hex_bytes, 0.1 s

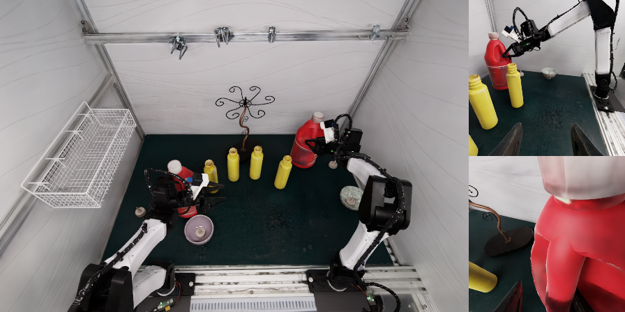R 346 680 659, -53 38 76, 85 23 47, 46. L -48 628 363, 98 4 19, 19 -1 -98, 51. Camera 880, 0 76 64, 100 0 0

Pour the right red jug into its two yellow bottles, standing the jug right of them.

8077F880080A8067FC82D80080080080080080071A
